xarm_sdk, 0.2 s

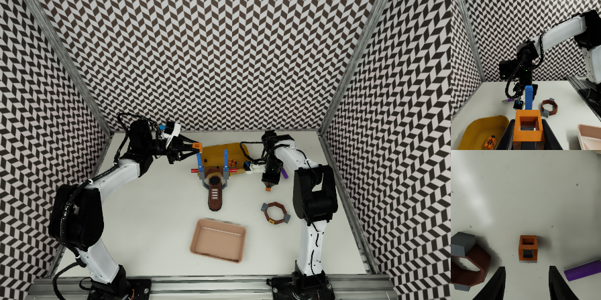R 387 -238 70, 0 0 -100, 97 -25 0, 43. L 382 46 301, -1 -100 -2, -100 1 -2, 25. Camera -114 -56 892, 63 0 -77, -1 -100 -1
right.set_servo_cartesian([386.7, -238.1, 69.6, -179.9, -0.2, 75.5])
right.set_gripper_position(390)
left.set_servo_cartesian([381.9, 46.4, 300.9, -126.6, -88.5, -144.1])
left.set_gripper_position(225)

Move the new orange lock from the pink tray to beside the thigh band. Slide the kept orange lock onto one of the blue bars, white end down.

right.set_servo_cartesian([386.8, -238.1, 69.7, -179.9, -0.2, 75.5])
right.set_gripper_position(394)
left.set_servo_cartesian([379.9, 44.4, 286.9, -137.8, -88.6, -132.9])
left.set_gripper_position(0)
